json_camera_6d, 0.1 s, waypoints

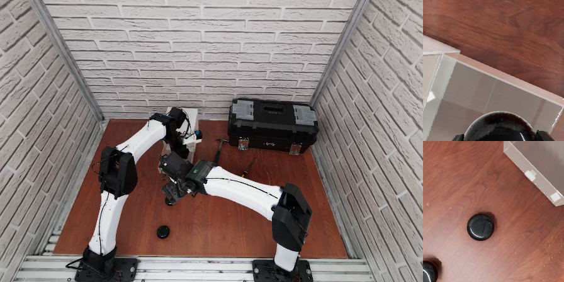R -122 165 781, -36 28 89, 72 -52 45, 72. L -130 53 984, 22 51 83, 35 75 -56, 50. Camera 884, 1 -63 -78
{"right": {"position": [-0.122, 0.165, 0.781], "rotation": [-0.591, -0.807, 0.013, 0.723, -0.523, 0.451], "gripper": 0.072}, "left": {"position": [-0.130, 0.053, 0.984], "rotation": [0.911, -0.413, 0.010, 0.348, 0.755, -0.556], "gripper": 0.050}}

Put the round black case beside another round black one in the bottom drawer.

{"right": {"position": [-0.136, 0.186, 0.812], "rotation": [-0.597, -0.799, 0.068, 0.740, -0.517, 0.431], "gripper": 0.072}, "left": {"position": [-0.130, 0.052, 0.983], "rotation": [0.909, -0.416, 0.010, 0.352, 0.757, -0.550], "gripper": 0.038}}
